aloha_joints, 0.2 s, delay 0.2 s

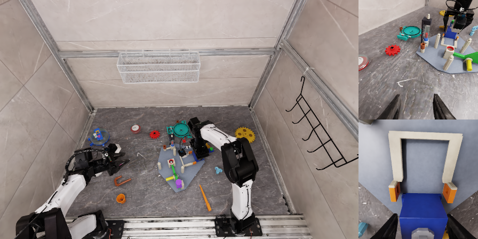R joints 23 115 84 -58 0 -87, 347 -155 45, 0 2 -100, 95 33 1, 65. L joints 12 66 29 -13 54 44, 283 221 135, 53 -73 -43, -80 -60 1, 40. Camera -104 -50 896, 64 0 -77, -2 -100 -1
[0.208, 1.160, 0.505, -0.222, 0.946, 0.765, 0.44, 0.394, 2.015, 1.468, -1.009, -0.003, -1.515, 0.70]

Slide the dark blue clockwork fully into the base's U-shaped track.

[0.208, 1.160, 0.505, -0.222, 0.946, 0.765, 0.43, 0.388, 2.011, 1.469, -1.014, -0.002, -1.518, 0.72]
